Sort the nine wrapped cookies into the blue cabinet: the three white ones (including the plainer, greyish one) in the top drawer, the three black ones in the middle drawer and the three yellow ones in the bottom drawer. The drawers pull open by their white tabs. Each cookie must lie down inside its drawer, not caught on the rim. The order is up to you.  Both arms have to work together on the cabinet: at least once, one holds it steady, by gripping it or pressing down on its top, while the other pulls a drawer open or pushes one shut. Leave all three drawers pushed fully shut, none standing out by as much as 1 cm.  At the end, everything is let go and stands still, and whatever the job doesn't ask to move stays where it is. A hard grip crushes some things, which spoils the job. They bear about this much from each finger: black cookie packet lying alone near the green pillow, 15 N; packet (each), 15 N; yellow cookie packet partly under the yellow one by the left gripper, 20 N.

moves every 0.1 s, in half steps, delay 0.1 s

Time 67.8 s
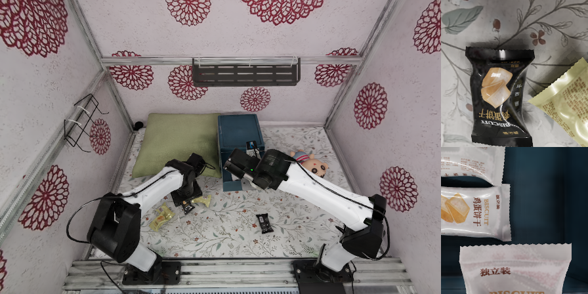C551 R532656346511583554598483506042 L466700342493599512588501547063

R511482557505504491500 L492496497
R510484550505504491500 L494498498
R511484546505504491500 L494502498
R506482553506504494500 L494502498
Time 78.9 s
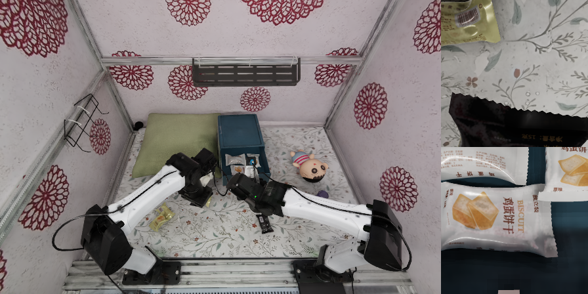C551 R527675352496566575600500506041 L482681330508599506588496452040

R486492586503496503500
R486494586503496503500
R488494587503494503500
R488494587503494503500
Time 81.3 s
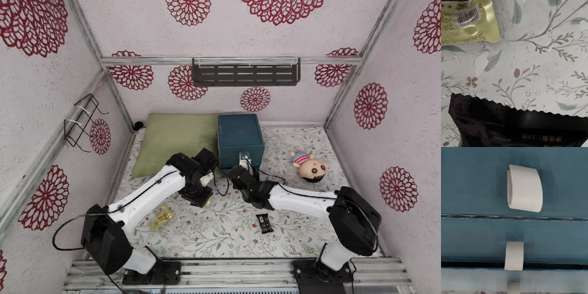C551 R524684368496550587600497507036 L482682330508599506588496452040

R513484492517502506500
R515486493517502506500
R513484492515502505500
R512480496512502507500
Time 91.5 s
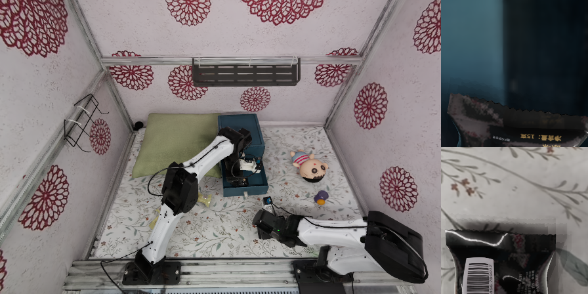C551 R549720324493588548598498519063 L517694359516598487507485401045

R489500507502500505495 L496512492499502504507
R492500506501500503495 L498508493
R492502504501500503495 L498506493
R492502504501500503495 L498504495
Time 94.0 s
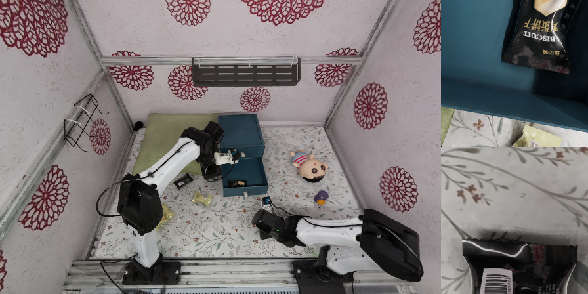C551 R548720325491587549598500519038 L492680360523596513527507404055

R517486489496500492500 L433512533529476489505
R533472478493502485500 L435516534529476489500
R535444474493506483500 L437518535532478488500
R524420481497510486500 L438520535532480488500
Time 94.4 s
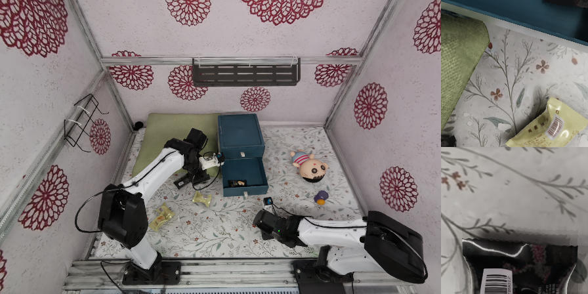C551 R552718323496589546598495518038 L480686360523594524539514409060

R508406488499518491500 L439520533532480488500
R510404495501526492500 L438518535532482488500
R511406500501536490500 L437516535532482488505
R509404503503542491500 L437512535532484488505
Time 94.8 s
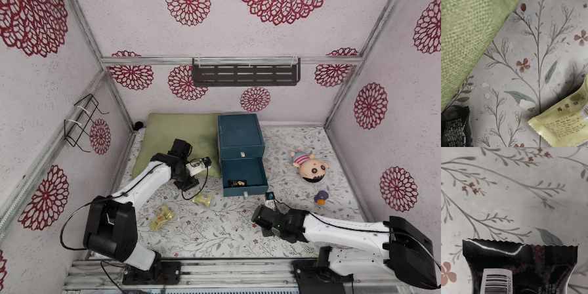C551 R548702322500589546600496508038 L466694360522591536550521416063

R514434503503532491500 L463498533526490488500
R512438507505534491500 L463500527526492488500
R511432510505536491500 L456506522524490487500
R505440510507530492500 L460506516519492490500
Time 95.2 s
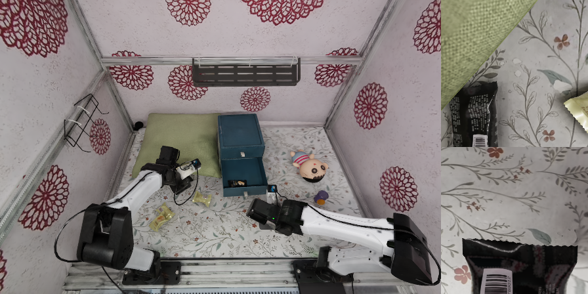C551 R547692324508589545600495492038 L457698360521588543557525422064

R495434519510530495500 L457510514516490491500
R496436524511530493500 L454512515518490492500
R496444524511526493500 L461512509516492491500
R489442536512524496500 L476500513513496494500
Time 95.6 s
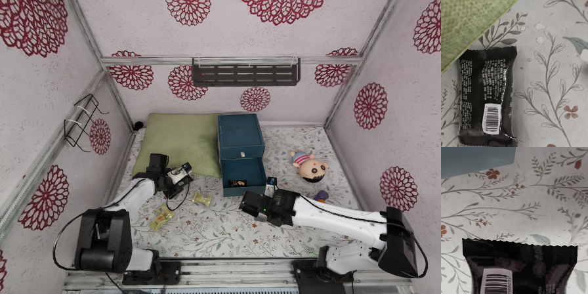C551 R542684327513588547598496480038 L450704359520587546563525426064

R490444545513526494500 L499482521515502495500
R491452542512520496500 L505478521515502495500
R489458554512520496500 L506480519513502494500
R492460559510520495500 L505482517510502495500
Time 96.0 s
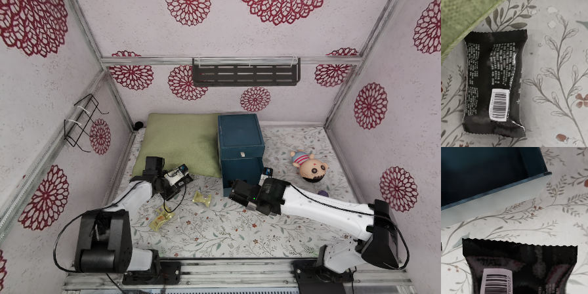C551 R538678334516586548596498471038 L450703360520585548562527426064

R493466550510516497500 L503486514508502494500
R492474557509518499500 L502488511508500496500
R497480563506522500500 L501490509505500498500
R492482582505528504500 L501494504
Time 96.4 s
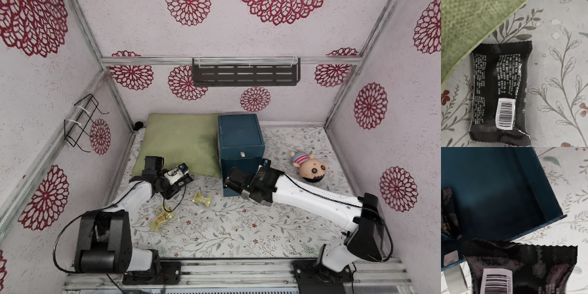C551 R536676341519586548593499464038 L450701361522583550562528427064

R498490589504532506500
R499494578502532507500
R496496564501530509500
R494496551499526508500
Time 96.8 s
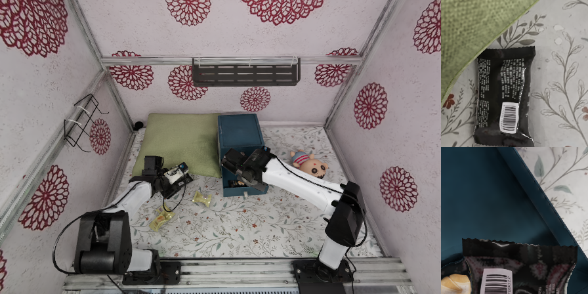C551 R534676357523586545585505448038 L450701362523583551562528427064

R493498538498520506500
R492496529498516506500
R493496521499514504500
R494496517499512504500
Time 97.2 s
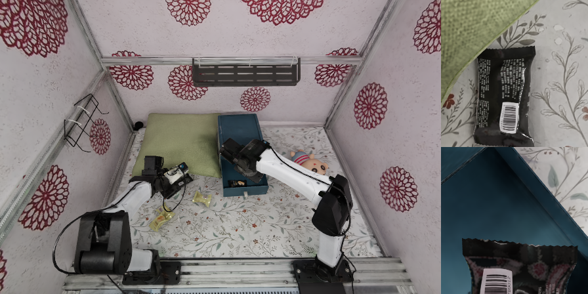C551 R532676362523587544581507442038 L450701362523583551562528427064

R497496514499512502500
R497496514497510501500
R497496514497510501500
R497498514497510501500
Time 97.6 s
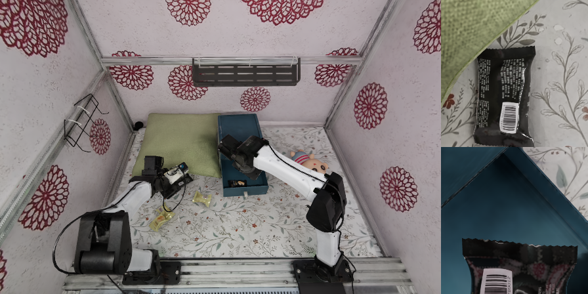C551 R531676365523588543579509439038 L450701362523583551562528427064

R501498509498508499500
R503498503499506497500
R504498499
R504496499
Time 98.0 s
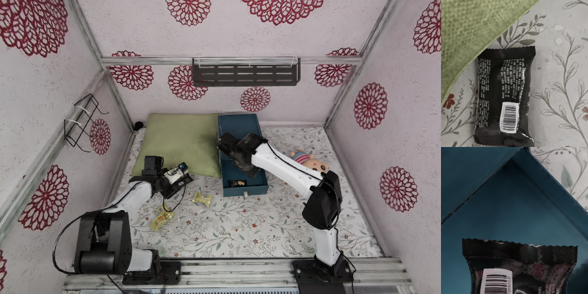C551 R530676366523588542578509438038 L450701362523583551562528427064

R504496499
R504496499
R504498499
hold
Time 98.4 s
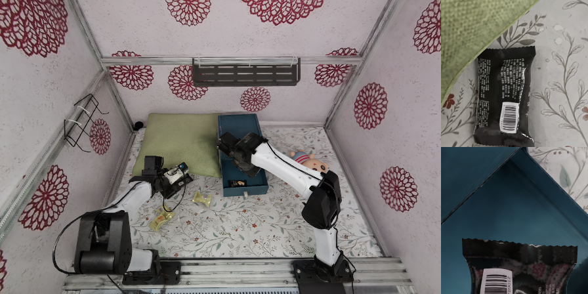C551 R531676366524588541577509437038 L450701362523583551562528427064

hold
hold
hold
hold
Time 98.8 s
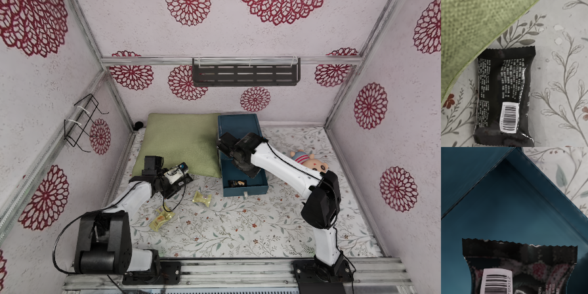C551 R531677366524588541577509437038 L450702362522583551562528427064

R493516512505500504500 L502506524506496502500
R487534523508500507500 L504514548509492503500
R491556524506500506500 L511526564510488501500
R496566524507500505500 L519532573511486500500
R497566520505498504500 L520534569511488498496
R498562518 L517534566511490498500
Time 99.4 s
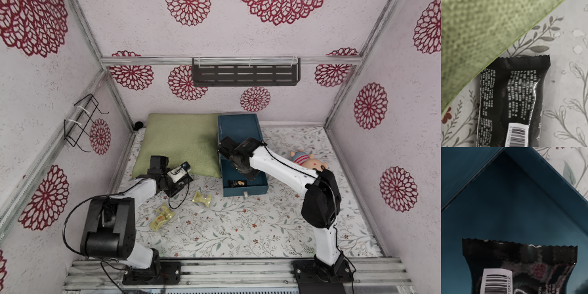C551 R531686368524588541576509436038 L452709368519584551565528429063

R502554511502498501500 L513536552511492498495
R509552505499496497500 L513536541510496497500
R506536502 L515534522503498497500
R504524501 L517540506498500495500
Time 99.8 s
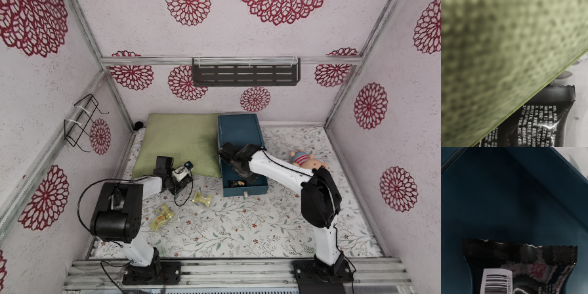C551 R532693368524588541576509435038 L453716373519583552567528431058

R501512503499496497514 L522534485483506488500
R501510503499496497512 L528530470471508479500
R510486491496498494506 L529522466465510473500
R516462480493498491500 L527522465462512469500
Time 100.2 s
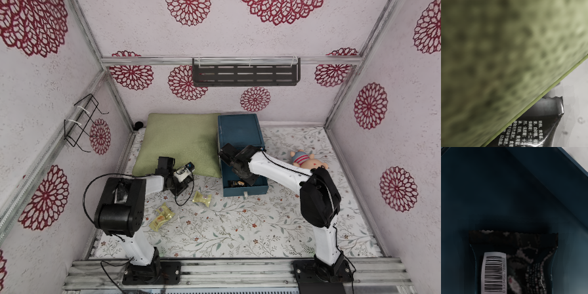C551 R532693368525588540576508436050 L455719371527586543567516427058

R506432483500496494500 L520518475467510473500
R497414490507494498500 L515514486474510478500
R498432493506494500500 L515512488482508485500
R490434492516482502500 L515510488489506490495
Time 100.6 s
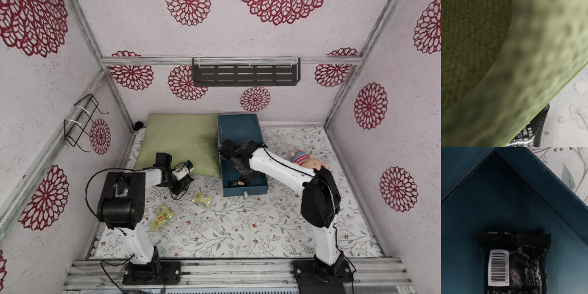C551 R532686369525587542576508436050 L456720371535587534566503425058

R480430491526470503500 L512508490492506493495
R476432485535460504495 L510508491493504495495
R472438488541456504495 L509508493495504496495
R478452479541456498500 L508508494495504496495
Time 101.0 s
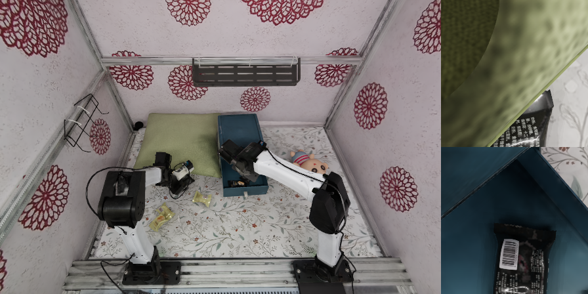C551 R531680365518581556587514452045 L457720370536587532565501424050

R479462475543458494500 L508506496495504496495
R479460457541458491500 L506506496497502497495
R482452445543460492500 L503506492496500499495
R481446436546466497495 L501506492498500499495
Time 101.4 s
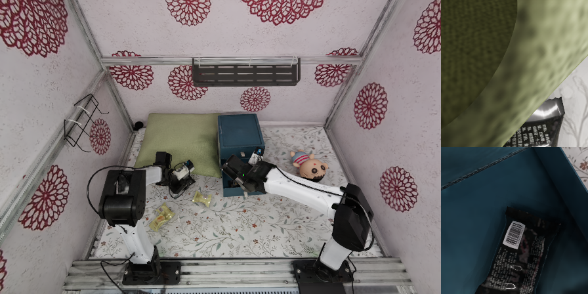C551 R530679357511572568595512471045 L457720370538587531564499423044

R480446431547470500495 L501506492498500499495
R482474436542472500500 L501506492497500501495
R486502438539474499500 L500506494497500501495
R491506461530482500500 L500506494497500501508
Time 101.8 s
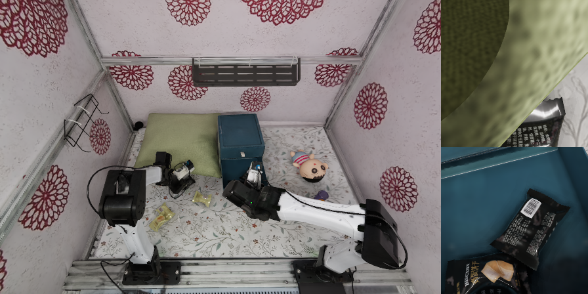C551 R528678345501558581599511491041 L458720370538587531564499423043

R490520473528484499500 L498506493
R491530484529484497500 L498506493
R494524487523488500500 L498506493
R492530497523488495500 L500506494
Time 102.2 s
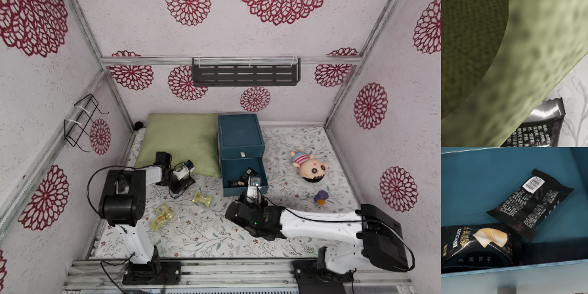C551 R529687340498551586600503501041 L458720370538587531564499423043

R490534509525488494500 L498506493
R494538506520488492500 L498504495
R490520503514492497500 L493488483494498500500
R482488502511494506500 L492472469489500500500
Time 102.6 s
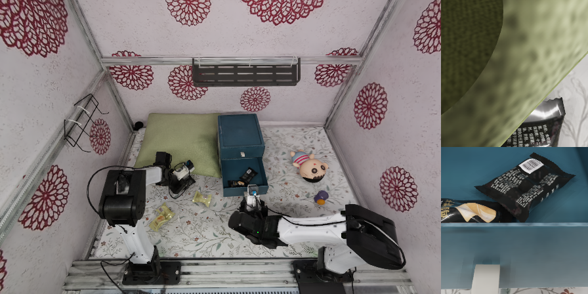C551 R530694341497545590600496505041 L458720370539587531564499423043

R482480502509496510500 L494454447489502502500
R488486498506496506500 L495436432492504504500
R491488497504496506500 L497428444501506503500
R492490497504498506500 L502430448507508505500
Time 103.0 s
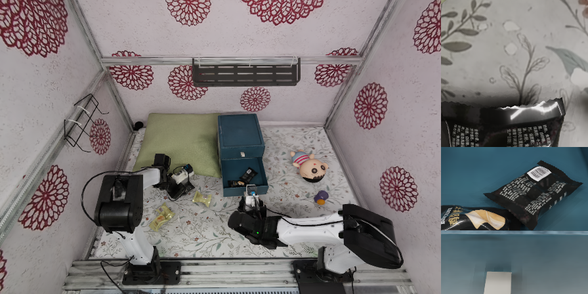C551 R528693341496542590600498506041 L457715358538589523563493422043

R495492496 L506444443509510505500
R499494497 L508456435506512506500
L510460429506514506500
L514460433506514506500
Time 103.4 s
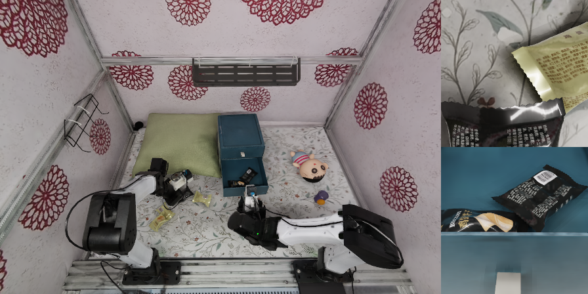C551 R528693341495541591600499506041 L458711347538590520559493420043

L514462433506514506500
L514462431506514506500
L515464429506514506500
L516466427506512506500
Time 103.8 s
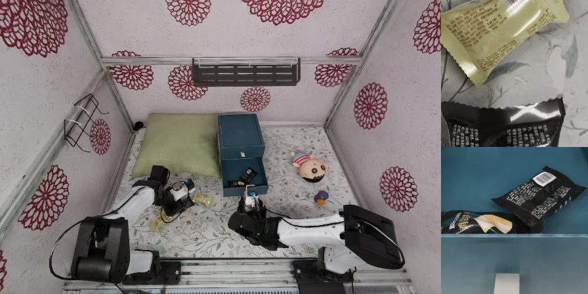C551 R528692341494541591600500506041 L461707334537591517553494416043

L521460431506514506500
L526452435506514508500
L526452446506512506500
L532442471509510505500
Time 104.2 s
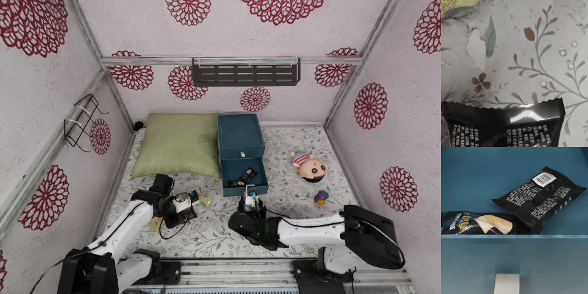C551 R528692341494541591600500506041 L466703322536592514543497410043

L539430497511508504500
L543422517514508503500
L544414548520504499500
L540420565520502499500
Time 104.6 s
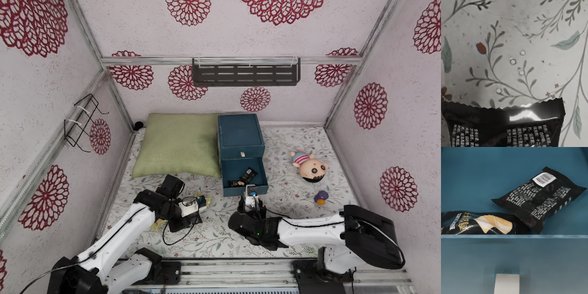C551 R528692341494541591600500506041 L472695319535593512535499406043

L543422577518500498500
L544422584520502499500
L545420586522502497500
L542424583522502497500
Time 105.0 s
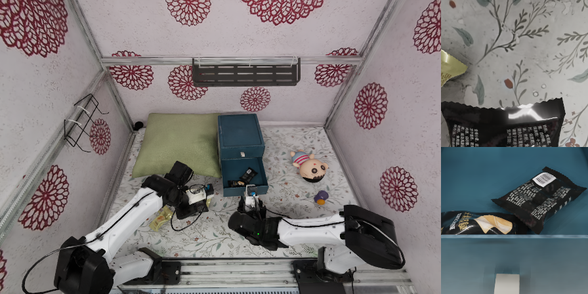C551 R528692341494541591600500506041 L478688330534593514533502406043

L544428584522504499500
L546432585521504501500
L547434583519506500500
L552438580520506503500
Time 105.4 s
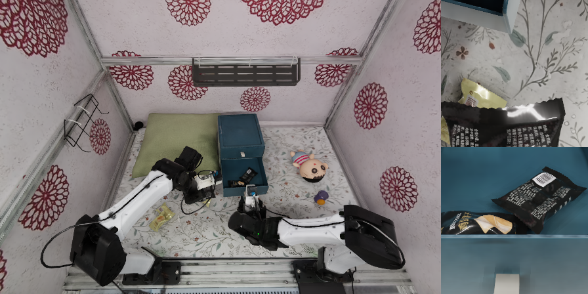C551 R528692341494541591600499506041 L486682342532593516531506405043

L555440577522508504500
L557444573522508504500
L565452568521510506500
L571458564523510508500
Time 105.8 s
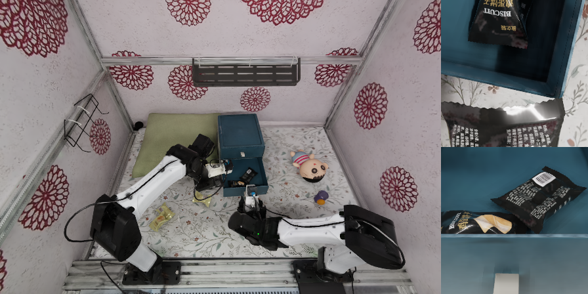C551 R528692341495541591600499506041 L494679351530594518526511404043

L575462559521512507500
L576468555521512507500
L570468555521510506500
L565470549519508505500
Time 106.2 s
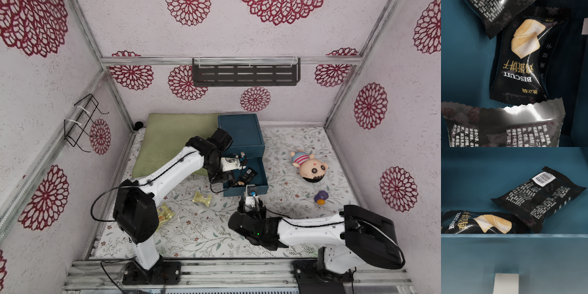C551 R528692341495541591600499506041 L506679358525595520518516403043

L555470543518506502500
L543468539516504502500
L536466536517504500500
L530464534516504497500
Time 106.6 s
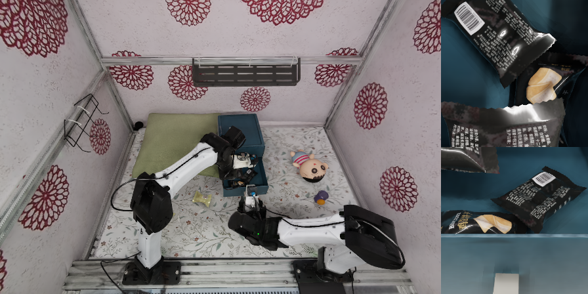C551 R528692341495541591600499506041 L513680362523595521514519403043

L528466529516504497500
L526466528514502497500
L527466527514502497500
L528466527514502497500
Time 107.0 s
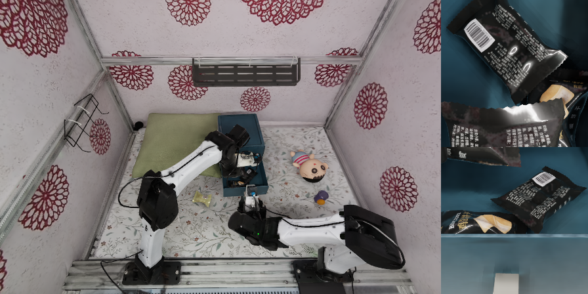C551 R528692341495541591600499506041 L516681364522595522512520403043

L527466527514502497500
L522466523515502495500
L517466519513502494500
L513466517513502494500
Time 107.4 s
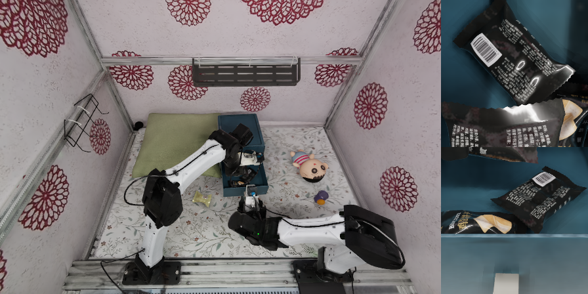C551 R528692341495541591600499506041 L517681365521595523511521403043

L513464517513500494500
L513464517513500494500
L513464517513500494500
L512470515511500493500
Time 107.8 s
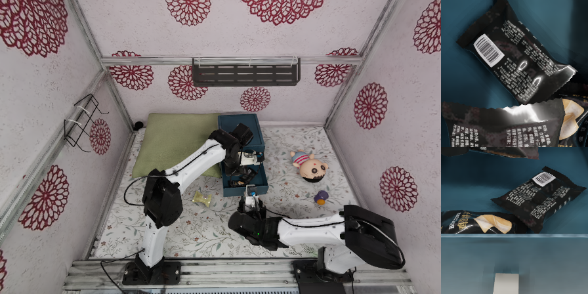C551 R528692341495541591600499506041 L518679366522594525511523403043

L509480510508500496500
L506488506
L506490506
L503494503
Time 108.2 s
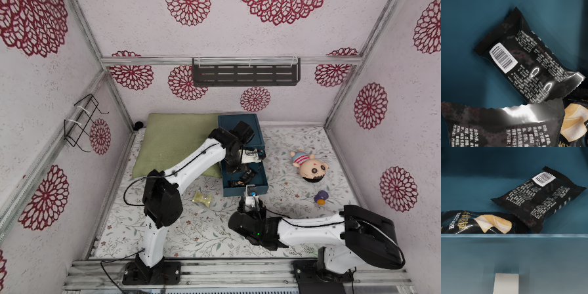C551 R528692341495541591600499506041 L519677367523594527511525404043

hold
hold
hold
hold
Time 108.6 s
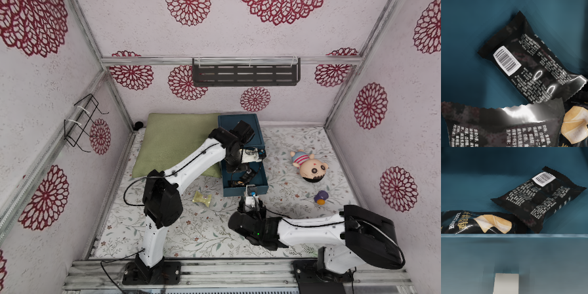C551 R528692341495541591600499506041 L519677367523593528511526404043

hold
L505514510503500497500
L509528522506500494500
L504550525505500493500
L499562521
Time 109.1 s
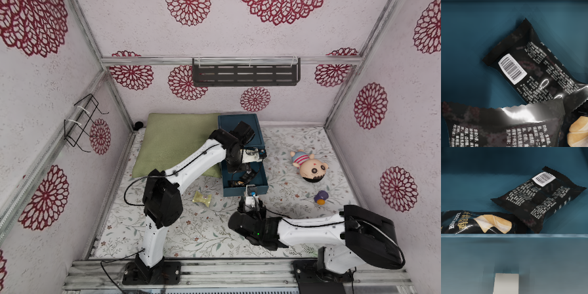C551 R528692341495541591600499506041 L520680369525592529511527404043

L495562519501500496500
L494556521
L492552516499500497500
L488554509496500501500
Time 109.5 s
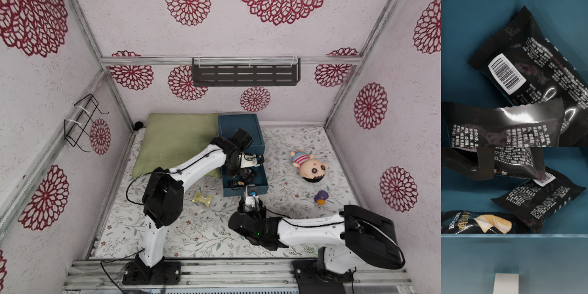C551 R528692341495541591600499506041 L519690371524592530511528405043

L490540503
L492534499495500502500
L494526498493500502514
L494524498493500502512
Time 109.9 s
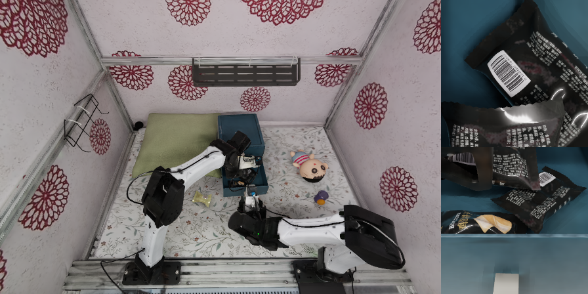C551 R528692341495541591600499506041 L519692371525592530511528405048

L492526497493500502507
L492524497493500502500
L492524497493500502500
L493518495
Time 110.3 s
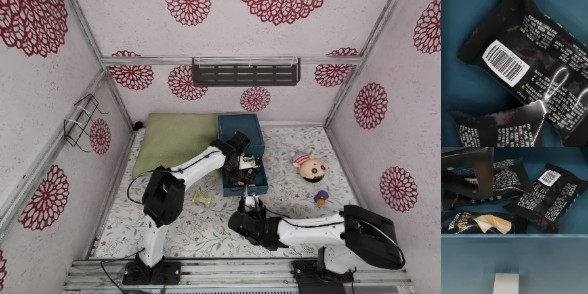C551 R528692341495541591600499506041 L518693371524593529511527404055

L492490482492500504500
L487464470491500507500
L489434464492500506500
L493408466497498501500
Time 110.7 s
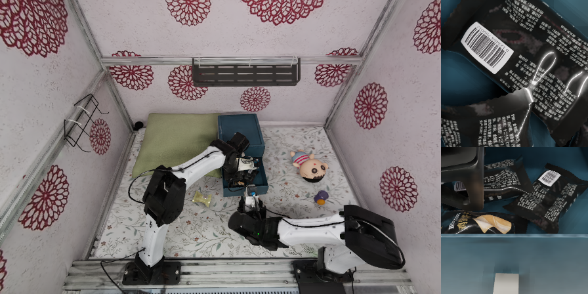C551 R528692341495541591600499506041 L517693369521595525510523403055

L483402464500492494500
L469404455499488491500
L452410449498482487500
L439424444497480486500
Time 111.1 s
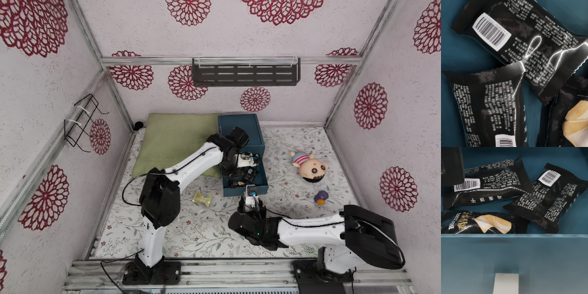C551 R528692341495541591600499506041 L514682366523594525514523404055

L427446444491476488500
L423460449491474490500
L423470449491474490500
L423474447491476490500
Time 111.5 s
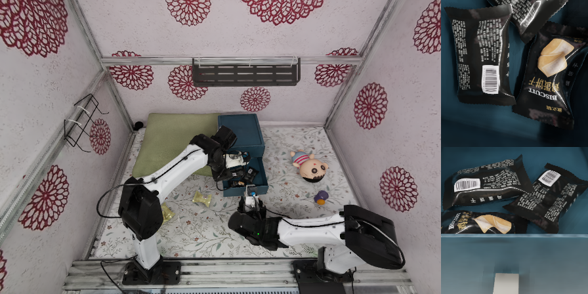C551 R528692341495541591600499506041 L501678357524594523527517405055

L425476448493478489500
L426480452495478490500
L426488452495478490500
L429492455497480490500
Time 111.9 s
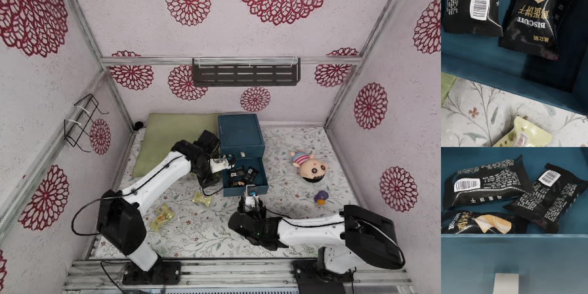C551 R528692341495541591600499506041 L488678350524594522538511408055

L433498457497480490500
L436502460499482491500
L437508462501484492505
L437512462503484492505
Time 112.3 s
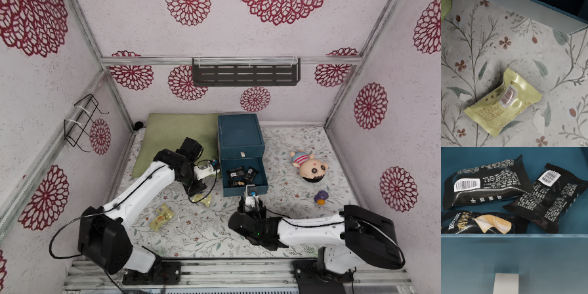C551 R528692341495541591600499506041 L477681344524595521547507412057

L439516463503486492500
L440516466505490493500
L440518466504490495500
L441520464502492494500
